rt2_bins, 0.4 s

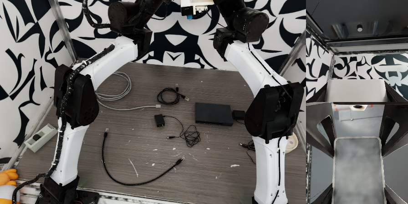R 410 -52 601, -5 60 80, -100 -10 1, 69. L 405 8 601, 7 -59 81, -99 -11 1, 69. Camera -130 4 723, 64 8 -77, 13 -99 0

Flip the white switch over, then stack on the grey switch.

0 128 128 128 128 128 128 100 128 129 129 128 128 128 100
